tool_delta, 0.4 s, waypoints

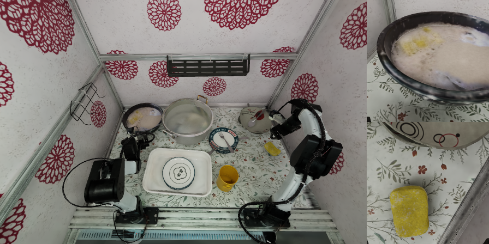R 529 714 506, 2 98 19, 90 -10 42, 94. L -299 748 519, -20 31 93, 97 -3 22, 94. Camera 857, -2 76 64, 100 2 0

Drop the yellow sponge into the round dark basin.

R470485495513480493500 L500500500
